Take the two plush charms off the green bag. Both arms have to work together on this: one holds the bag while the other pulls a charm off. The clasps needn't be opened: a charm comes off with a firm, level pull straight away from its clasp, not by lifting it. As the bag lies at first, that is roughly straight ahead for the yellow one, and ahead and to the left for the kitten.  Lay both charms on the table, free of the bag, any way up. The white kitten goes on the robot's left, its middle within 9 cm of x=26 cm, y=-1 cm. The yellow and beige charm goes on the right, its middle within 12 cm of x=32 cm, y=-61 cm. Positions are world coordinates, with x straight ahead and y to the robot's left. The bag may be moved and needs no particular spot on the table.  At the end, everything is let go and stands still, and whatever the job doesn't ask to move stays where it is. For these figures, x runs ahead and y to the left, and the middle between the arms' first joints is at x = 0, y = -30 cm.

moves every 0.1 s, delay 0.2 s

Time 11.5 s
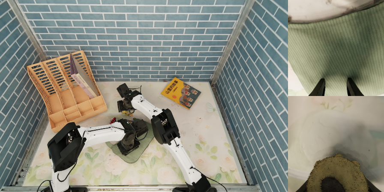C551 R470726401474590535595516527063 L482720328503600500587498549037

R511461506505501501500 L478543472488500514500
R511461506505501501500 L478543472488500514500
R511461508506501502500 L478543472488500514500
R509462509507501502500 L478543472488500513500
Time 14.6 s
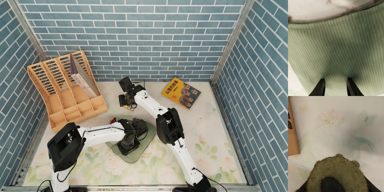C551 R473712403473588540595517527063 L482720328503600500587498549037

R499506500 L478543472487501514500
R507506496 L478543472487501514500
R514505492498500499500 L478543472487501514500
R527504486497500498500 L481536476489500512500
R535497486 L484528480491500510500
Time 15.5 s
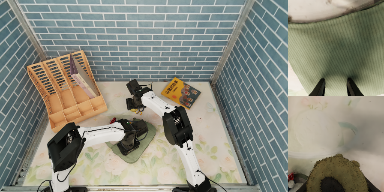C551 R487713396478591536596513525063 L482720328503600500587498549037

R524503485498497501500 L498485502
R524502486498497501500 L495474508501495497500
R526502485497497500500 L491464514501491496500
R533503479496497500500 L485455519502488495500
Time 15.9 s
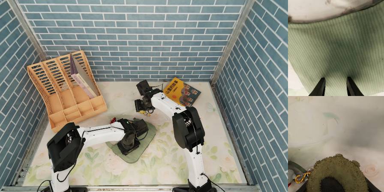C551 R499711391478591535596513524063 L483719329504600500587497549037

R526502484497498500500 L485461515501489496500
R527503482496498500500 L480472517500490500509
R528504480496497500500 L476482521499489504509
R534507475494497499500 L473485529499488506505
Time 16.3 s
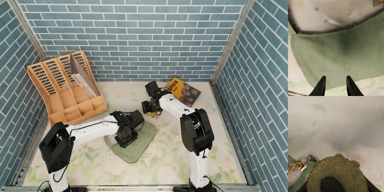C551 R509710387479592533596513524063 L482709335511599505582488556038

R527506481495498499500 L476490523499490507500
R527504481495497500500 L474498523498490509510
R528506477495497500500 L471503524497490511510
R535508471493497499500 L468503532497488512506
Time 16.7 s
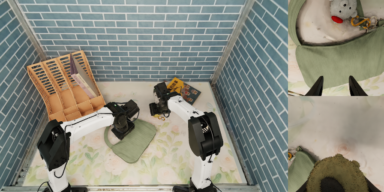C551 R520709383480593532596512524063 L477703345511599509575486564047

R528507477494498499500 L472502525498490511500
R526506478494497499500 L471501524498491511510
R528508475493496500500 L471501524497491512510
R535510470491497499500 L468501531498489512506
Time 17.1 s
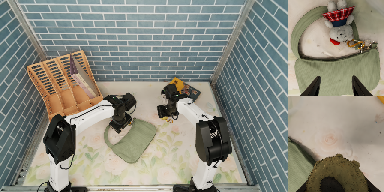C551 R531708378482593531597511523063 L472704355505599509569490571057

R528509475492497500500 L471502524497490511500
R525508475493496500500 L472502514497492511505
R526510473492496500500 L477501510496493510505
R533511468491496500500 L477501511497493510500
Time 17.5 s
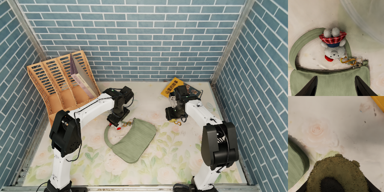C551 R542708373483595528597510523062 L467704365499599511563492577066

R525509474492497500500 L479502509497494508500
R522515474493496501500 L481503501496496508500
R521522474493496501500 L485502496496497507500
R520525474492496502500 L488501495496498506500
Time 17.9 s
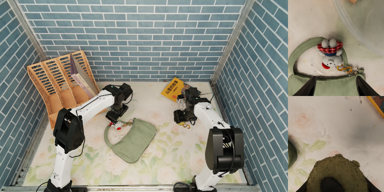C551 R553708368486596525597509522062 L464704370495599511560494580070

R517532481494497502500 L489502495496498506500
R510538486496496502500 L489502495496498505500
R504544488497496503500 L489502496496498505500
R502546491497497503500 L489502495496498505500
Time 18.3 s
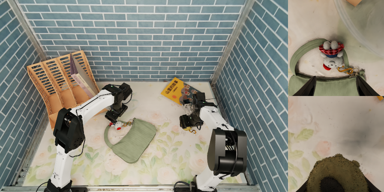C551 R561714362486597521597509523062 L463704370494599511559495580070

R499538496498498503500 L490502495497498505500
R496532498497498503500 L489502495497498505500
R495521498498498504531 L489502496497498505500
R495517497497499504531 L489502496497498505500
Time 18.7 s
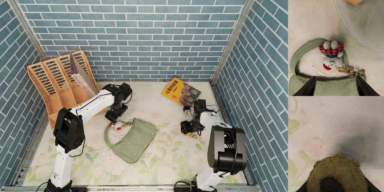C551 R563723359487597520597508524062 L463704370494599511559495580070

R494515493496499504519 L489502496497498505500
R494516490494499504500 L490502495497498505500
R494516489494499504500 L490502496497498505500
R494516488493499504500 L491502496497498505500
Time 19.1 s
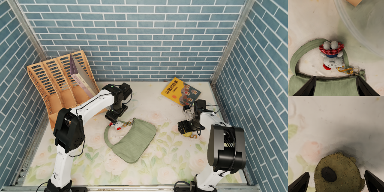C551 R564724362486596524597508525092 L463704370493599511559495581070

R496505485493498503500 L491502497497499504500
R499493482492498502500 L492502497497499504500
R501479480491497501500 L492502497497499504500
R502465481492497500500 L492502497497499503500
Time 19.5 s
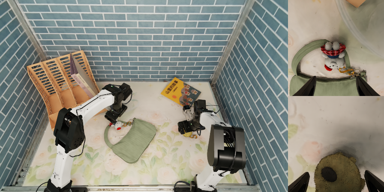C551 R564724361486596523596508526092 L462704370492599510559497581070

R503460481493496499500 L493502497497499503500
R487472478490496499495 L493502497498499503500
R472485475488496498495 L493501497498499503500
R465496477487496498493 L493502497498499503500
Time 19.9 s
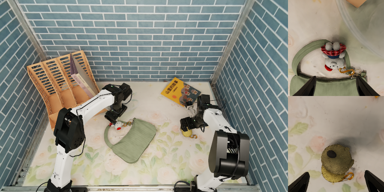C551 R565711360487597523596506528092 L462704370492599510559497581070

R457502480488497498491 L493501497498499503500
R459504486490500498491 L493502497498499503500
R457507489491501498491 L493502497498499503500
R456509491491501497491 L493502497497499503500
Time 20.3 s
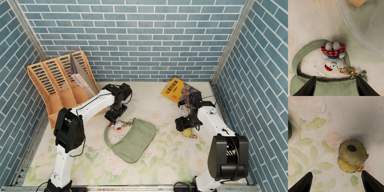C551 R554707356489598516594505534081 L462704370492599510559497581070

R456512491491502497491 L493501497498499503500
R457514491490502496491 L493501497498499503500
R457515491490502496491 L493502497498499503500
R458514492491502495491 L493502497498499503500
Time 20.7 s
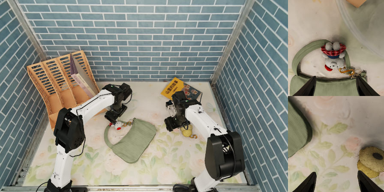C551 R539707355489599513592505538068 L462704370492599510559497581070

R458514492491502495491 L493502497498499503500
R458515491491502495491 L493502497498499503500
R459515491491502494491 L493501497498499503500
R460516490491502494491 L493501497497499503500
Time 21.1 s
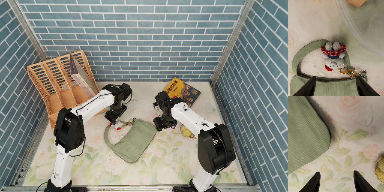C551 R524708355491599510591504540054 L462704370492599510559497581070

R462523489490502493491 L494502497498499503500
R464529489489502492491 L496501498498499502500
R476530489490502492493 L497501499
R489537489490502492500 L497501499
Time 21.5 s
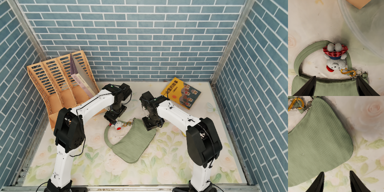C551 R511709355492599508591504542043 L461704369491599509558498581070

R500543490490502492500 L497501499
R506548488489502491500 L497501499
R509551484488502490500 L498501499
R510542483490501491500 L498501499
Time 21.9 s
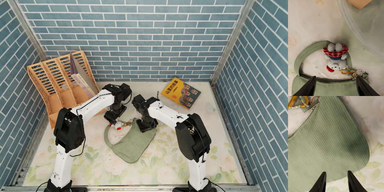C551 R504717354497600502591502542036 L461704369490599509558499581070

R511538481490501491500 L498501499
R511535482490501492500 L498501499
R512538480489501491500 L497501499
R513540479489501491500 L498500500
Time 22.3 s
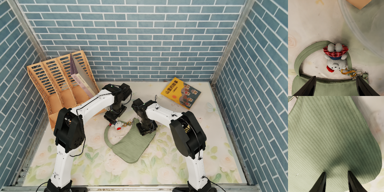C551 R505724353500600498591501541036 L461704369490599509558499581070

R514542477488501490500
R515544475487501489500
R516547474486501489500
R517549473486501489500
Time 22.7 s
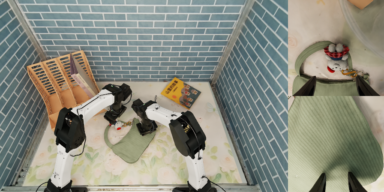C551 R505725353500600497591501541036 L461704369490599508558500581070

R518552472485501488500
R518554471484500488500
R518554471484500488500
R518554471484500488500
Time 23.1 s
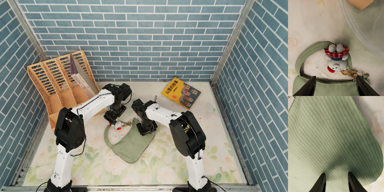C551 R505725353500600498591501541036 L461704369489599507558500581070

R518553471485501488500
R518553471484501488500
R518553471484500488500
R518554471484500488500
R518553471484500488500
R518553471484500488500
R518553472484500488500 L500510502
R518553472484500488500 L500520504
R518552473484500488500 L499530505
R518552473484500488500 L497536504
R518552474484500488500 L497537505
R517551474485500488500 L498534506
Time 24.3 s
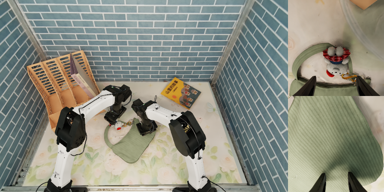C551 R505725353500600497591501541036 L460709370489599507557501582070

R517551474485500488500 L499531507
R516550474485500488500 L499529506502502499500
R517550475485500488500 L500523505502502499500
R517550476485500488500 L500517504502503499500
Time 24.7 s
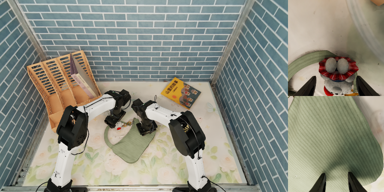C551 R505725353501600497591501541036 L459719370488599506556502583070

R517550476485500489500 L501511503501503499495
R517550475485500489500 L500507502501503500495
R516550475486500489500 L500506500500502500491
R516550475486500489500 L500505499500502500491
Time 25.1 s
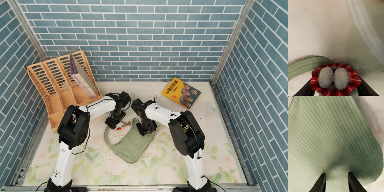C551 R505725353501600496591500541036 L459723371489599507556500583067

R516550475486500489500 L500505499500502500491
R516550475486500489500 L500505500501502500491
R516550475486500489500 L501504501501502499491
R516550475486500489500 L501504501501502499491
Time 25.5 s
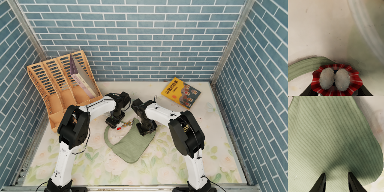C551 R505725353501600496591500541036 L458723371488599506556501583054

R516550475485500489500 L501504501501502499491
R516550475485500489500 L501505502501502499491
R516550474486500489500 L501504502501502499495
R516550474486500489500 L501504501501502499495
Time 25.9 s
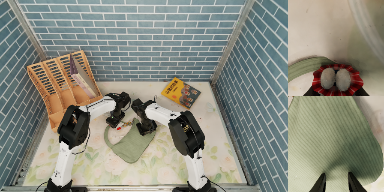C551 R505725353501600496591500541036 L458723371488599506556501583048

R519550474486500489500 L494504501501502500495
R522550474486500489500 L488503501502502501506
R525550474486500489500 L481503501502502502500
R527549474486500489500 L475502503502502503500
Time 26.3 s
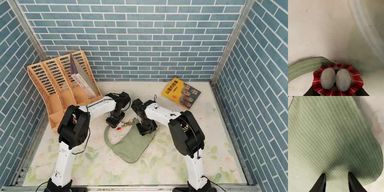C551 R505725353501600496591500541036 L458723371488599506556501583048

R526549475486500489500 L468501503502501504500
R526549475485500489500 L462500502501500506500
R526549475484501488500 L456499503502499508500
R527549474484501488500 L452499504502499510500
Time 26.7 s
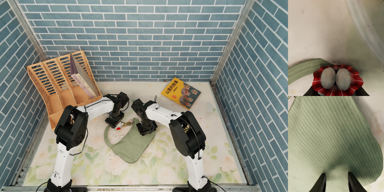C551 R505725353500600498591501541036 L457723371492599509559497581048

R527550473484501487500 L458492500502500509500
R528550473484501487500 L469487496502502507500
R527550473484501487500 L478477491501503505500
R527550473484501487500 L483470491501503503500
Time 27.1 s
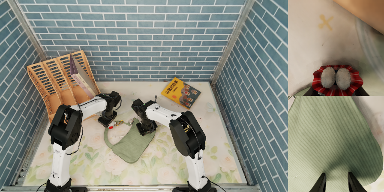C551 R505725353500600498591501542036 L445723373486599510556500583048

R527550473484501487500 L489466491502503501500
R528550473484501487500 L492467491502503500500
R528550473484501487500 L494475492
R528550473484501487500 L494480491
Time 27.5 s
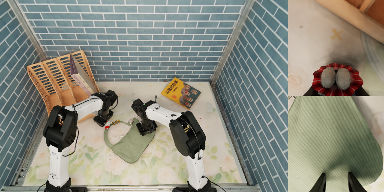C551 R505725353500600498591501542036 L441718371484598510556501583048

R527550473484501487500 L494482491
R527550473484501487500 L495481492
R527550473484501487500 L495479492
R528550473484501487500 L495479493
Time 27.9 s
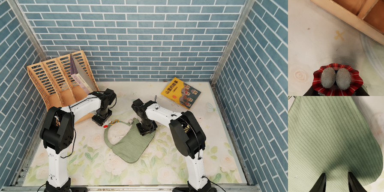C551 R505725353500600498591501542036 L440715370484598510557501582048

R528550473484501487500 L495479493
R528550473484501487500 L495480494
R527550473484501487500 L497482495
R527550473484501487500 L498485496
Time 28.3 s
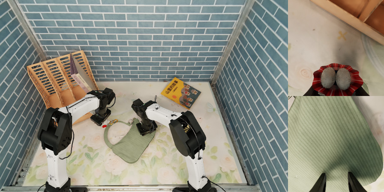C551 R505725353500600498591501542036 L439712369483598510557501582048

R527550473484501487500 L498486497
R528550473484501487500 L499486498
R528550473484501487500 L499486498
R528550473484501487500 L499486498
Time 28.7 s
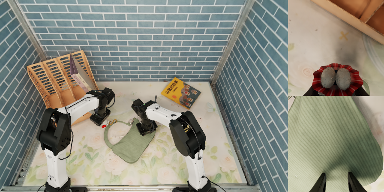C551 R505725353500600498591501542036 L438711369483598509557502582048

R527550473484501487500 L499486499
R527550473484501487500 L499486499
R527550473484501487500 L499486499
R528550473484501487500 L499486499
R528550473484501487500 L499486499
R527550473484501487500 L499488499
R527550473484501487500 L499492499
R527550473484501487500 L499498499
R528550473484501487500
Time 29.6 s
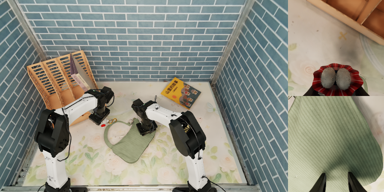C551 R505725353500600498591501542036 L438708368484598512558500582048

R528550473484501487500
R528550473484501487500
R527550473484501487500
R527550473484501487500
R527550473484501487500
R528550473484501487500
R528550473484501487500
R527550473484501487500
R527550473484501487500
R527550473484501487500
R528550472484501487500 L497501497499503500500
R528550472484501487500 L495500494498506500500
R527550473484501487500 L489498488497513498500
R527549474484501488500 L486494486497518496500
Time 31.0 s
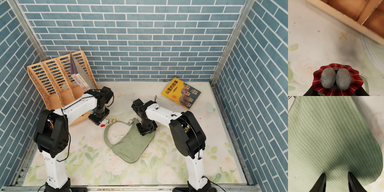C551 R505725353500600498591501542036 L437708367483598511559501581048

R522538478487501490500 L485492483497523494500
R518528482489501492500 L487492484497526493500
R512516488493501494500 L491494486497525493500
R506504494496500497500 L494496489498524493500
